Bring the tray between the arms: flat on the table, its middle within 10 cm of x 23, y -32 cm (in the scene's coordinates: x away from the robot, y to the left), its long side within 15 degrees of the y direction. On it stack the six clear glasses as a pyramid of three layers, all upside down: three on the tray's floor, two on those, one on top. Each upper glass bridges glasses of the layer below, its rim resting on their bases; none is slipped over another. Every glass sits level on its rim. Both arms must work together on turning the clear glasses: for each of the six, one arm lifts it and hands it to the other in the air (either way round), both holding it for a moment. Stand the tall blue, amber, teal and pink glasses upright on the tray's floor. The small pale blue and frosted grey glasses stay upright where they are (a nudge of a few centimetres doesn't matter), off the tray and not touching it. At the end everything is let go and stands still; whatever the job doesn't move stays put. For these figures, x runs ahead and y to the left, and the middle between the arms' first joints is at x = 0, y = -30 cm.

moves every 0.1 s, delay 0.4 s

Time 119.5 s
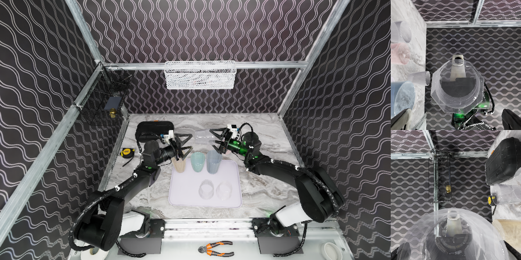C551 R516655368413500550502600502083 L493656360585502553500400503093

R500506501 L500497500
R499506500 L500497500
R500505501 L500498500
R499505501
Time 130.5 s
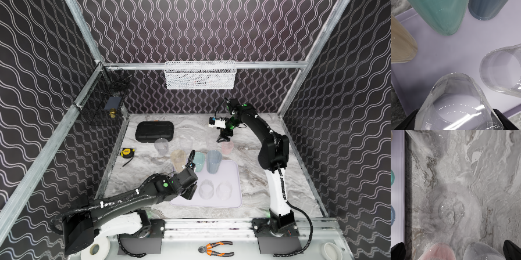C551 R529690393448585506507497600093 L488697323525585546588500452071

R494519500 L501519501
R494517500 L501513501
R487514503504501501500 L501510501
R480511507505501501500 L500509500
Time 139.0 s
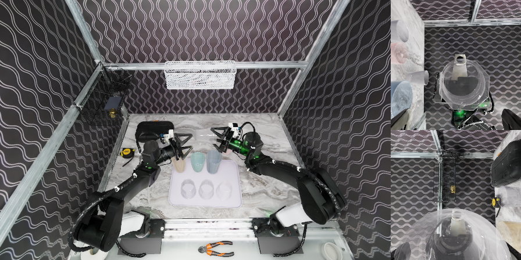C551 R517653368413498550500600505083 L493655359585501553500400502093

L519500508
L521500511
L518502511
L513500510
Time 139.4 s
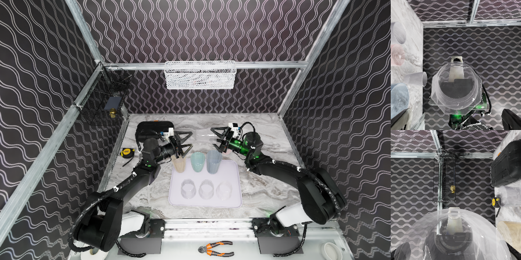C551 R517653368413498550501600505083 L493653360585501553500400501093

L511497509
L510496508
L508496507
L508496506
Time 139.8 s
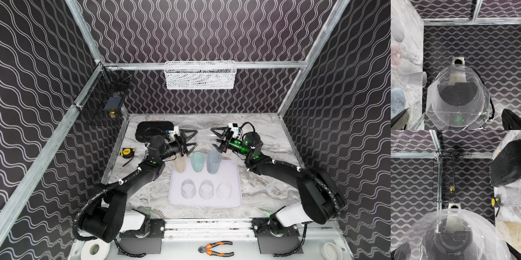C551 R517653368413498550501600504083 L499654363586502551501400503093

L508497506
L509497505
L507497504
L505497503
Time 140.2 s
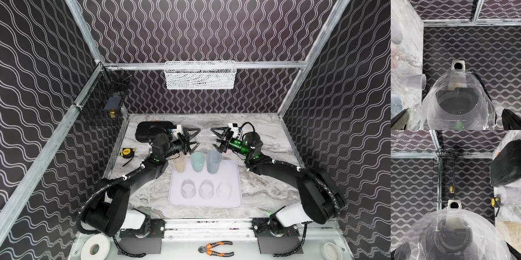C551 R517653368413499550501600504083 L502654366585503552501400504093

L502497502
L501497501502500499495
L501498501502500499495
L501498501502500499492
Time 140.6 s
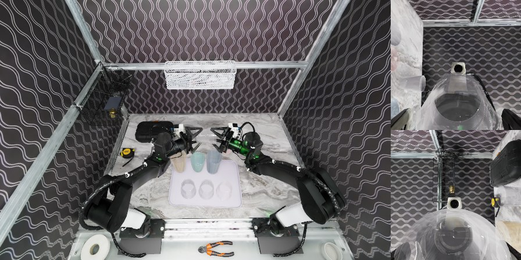C551 R517653368413499550501600504083 L504654367585503552501400503093

L501498500501500499492
L501498500501500499492
L501499499501500500492
L501500500500500500492
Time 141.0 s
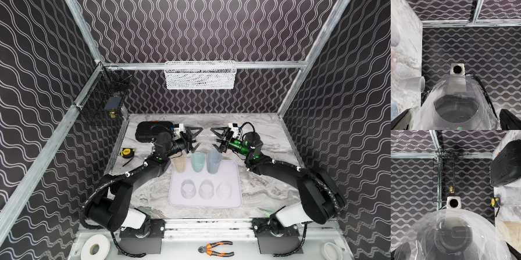C551 R517653368413499550501600504083 L505653367585502552500400502086

L500501500500500500492
L500500499500500500492
L500499499500500500492
L500499499500500500492
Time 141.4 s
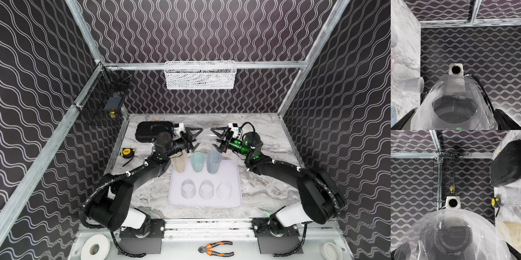C551 R517653368413498550501600505083 L505653367585501552500400501074

L500499499500500500495
L500499499500500500506
hold
hold
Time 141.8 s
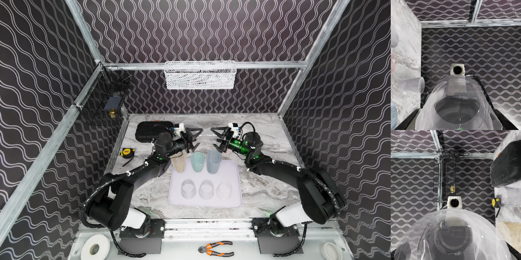C551 R517653368414498550500600505083 L505653367585501552500400502070

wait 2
R500501500499500500514
R500501500499500500511
R500500500499500500507
L498498500
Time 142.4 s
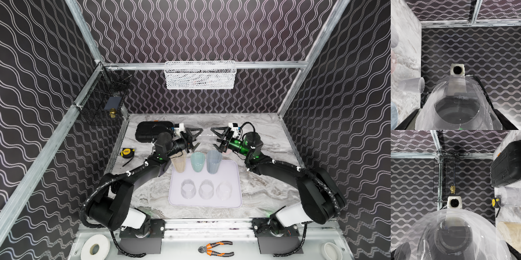C551 R517653368414498550500600505083 L505653367585501553500400502070

L498498500
R500498500 L498498500
R512499491500499500500 L493500496
R524500482500497500500 L488501492500501500500
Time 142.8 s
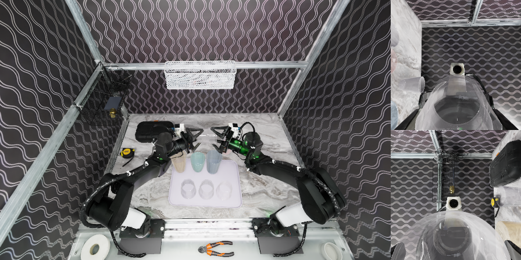C551 R517654368414499550501600504093 L505654367585502552500400502070

R524501479500497500500 L488502491
R526509479500496493500 L487505488501503506500
R522518480500495485500 L490509483503505511500
R523526483501494478500 L492514477504507518500
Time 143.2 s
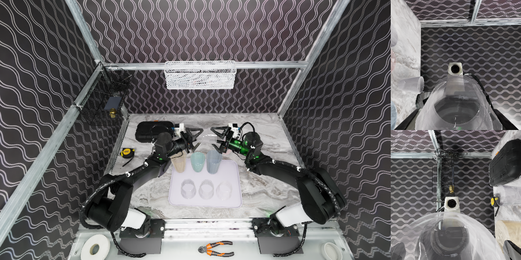C551 R518654367413499550501600504093 L505653366585501552500400502070

R523530486503495474500 L494519474505508523500
R520530490503494471500 L497523472506509526500
R519525493503494470500 L499522472506509528500
R521520496504494470500 L501521470507510528500
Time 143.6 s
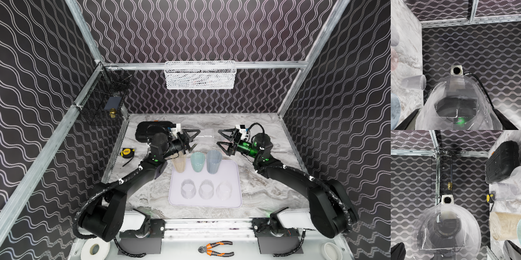C551 R526653363413503548507600505093 L501651363586503551505400497070

R523518496504495469500 L501521469507509528500
R524519498503495469500 L500524469507508528500
R525521500501496468500 L499525471507507529500
R526523503500496468500 L499524473508506529500
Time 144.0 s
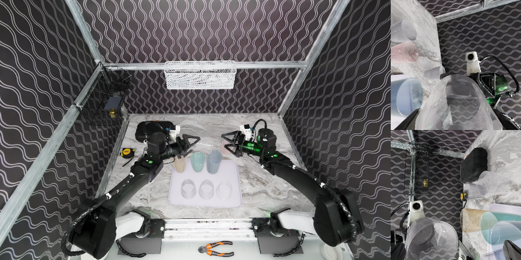C551 R533660363415525547532595507093 L500653355587518547527404488070

R527526503499497467500 L498522474508505529500
R528525504500496467500 L497522475508505529500
R529524505500496467500 L496521477508504529500
R529524507501496468500 L495521480509504529500
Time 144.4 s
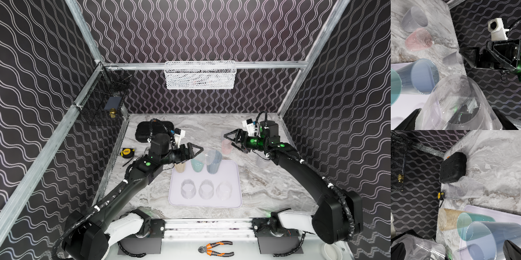C551 R538660365423544546555582514093 L501657345584536541548416476070

R528524507501496468500 L494521482509503529500
R526527508501495468500 L493522485509503529500
R525528510502494468500 L492521488509503529500
R521531511503493469500 L491522491508503530500
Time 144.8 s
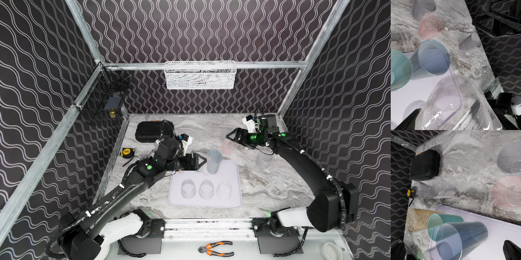C551 R544664369438564546576563516093 L503661335575553539565433464070

R516534511504491469500 L490523492507503531500
R507536512505489472500 L489523493506503531500
R502536513506489476500 L487522494506502529500
R500529511506490482500 L487518497504501524500
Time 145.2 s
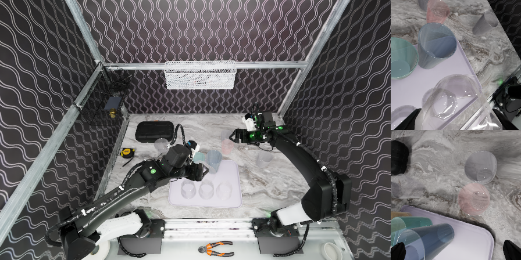C551 R552672374460579546592535520093 L504665327562568540577459451070

R497527508505492486500 L487516498503500519500
R494523506504494490500 L488513500502499515500
R492521505503495493500 L491511499502499513500
R492520503502495494500 L492510500501499511500
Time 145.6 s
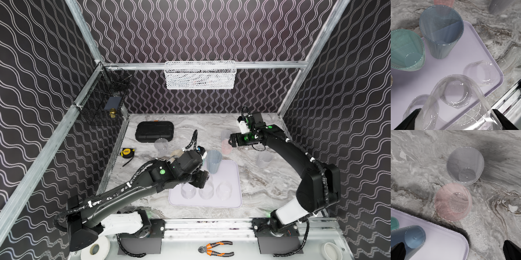C551 R552681376472585546594515530093 L504669324548578541581479445070

R494518502501496495500 L494509500501499510500
R495517501501497495500 L494508501500499509500
R495517500501497496500 L495508500500500509500
R495517499500497496500 L495508500500500508500
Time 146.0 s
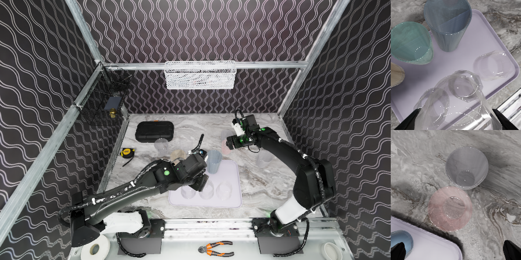C551 R550686379477585548593505536093 L502672323538582543582491444070

R495517499500497496500 L495508499500500508500
R496515498500497496500 L495508500500499507500
R497513497500497497500 L496507501500499507500
R499512496499498497500 L496506502500499506500
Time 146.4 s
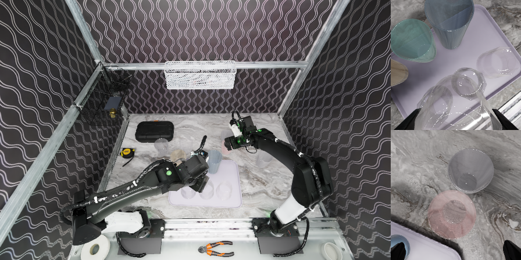C551 R548688380478584549593503537093 L502672322536583543582494443070

R500511497499498497500 L497506501500499505500
R500510496499499497500 L497505501500499505500
R500510496498499497500 L497505501500499504500
R500511496498499498500 L497503501500499503500
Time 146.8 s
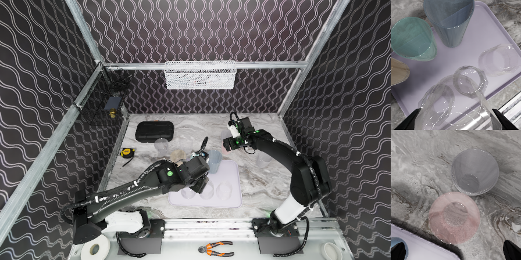C551 R547690380478584550592502539093 L501673322534584543582496443070

R500510496498499498500 L498501501
R501507497
R500502499
hold
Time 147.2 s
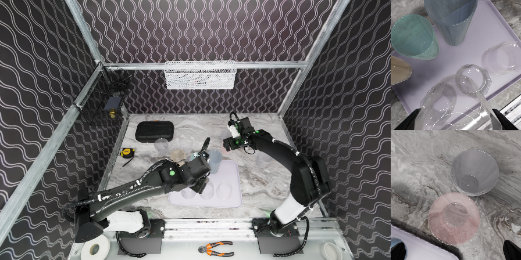C551 R547690380478584550592501539093 L501674322531585543582500443070

hold
hold
R499514502 L501507500
R498529504 L501513500
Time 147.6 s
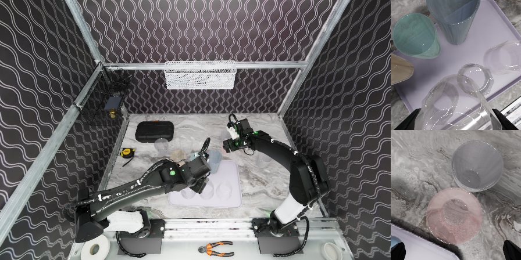C551 R547693379479585548592500540093 L500674322530585544582501443070

R499530503 L501514500
R496529510 L500520499
R492521520 L500522499
R490514526504500502500 L500521500
R489509527503500502500 L500517500
R491496523505500502500 L501511500
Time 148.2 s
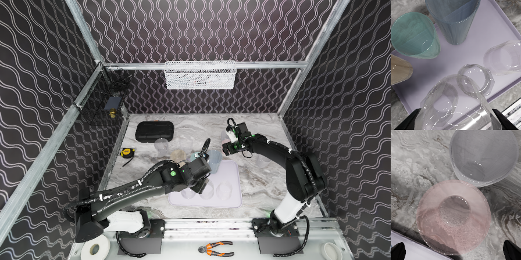C551 R547701379480587546592500540093 L501676323530585544582501443070

R493488519505500502500 L501508500
R496488511504500502495 L500506500500500499517
R497490508503500501495 L499506499500500499517
R498492506502500501492 L498507499499500500511
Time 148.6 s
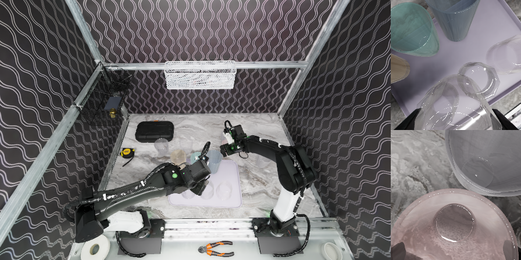C551 R545710383481587545592500540093 L500681322529585543582501443070

R498492506502500501492 L497506498
R498493505502500501492 L498503498
R499496503501500501492 L499501498
R500498501500500501492
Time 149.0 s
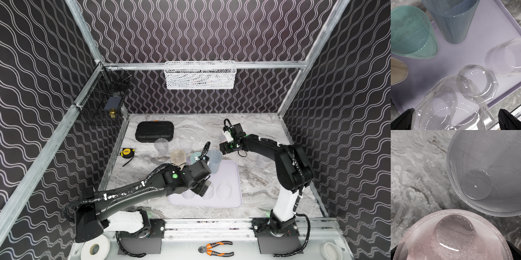C551 R544709386480586547592500540086 L501682323530585544582500443086

R500498501500500501492
R500498501500500501492
R500499501500500500495
R500499500500500500495
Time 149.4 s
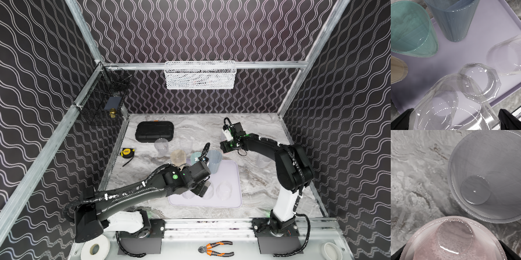C551 R544707387480585548592499540075 L501682323530585544582501443086

R504485491501499500506 L491489491498499502500
R508473482500497500500 L481477484498498504500
R510466475501496500500 L471468488498496505500
R510465471502495501500 L465462497500494504500
